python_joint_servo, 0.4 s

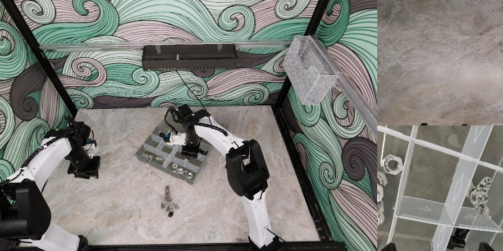R joints 31 123 105 -62 0 -50, 398 -70 95, 18 11 -98, 97 -18 16, 72. L joints 2 91 72 -72 0 -1, 271 311 117, -2 0 -100, 5 -100 0, 31. Camera -131 -66 881, 65 0 -76, -2 -100 -2
right.servo_j([0.544, 2.139, 1.841, -1.078, -0.008, -0.866])
right.gripper.move(0.072)
left.servo_j([0.041, 1.592, 1.251, -1.254, -0.008, -0.019])
left.gripper.move(0.031)

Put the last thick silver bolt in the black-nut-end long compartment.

right.servo_j([0.698, 2.052, 1.720, -1.073, 0.014, -0.878])
right.gripper.move(0.073)
left.gripper.move(0.030)
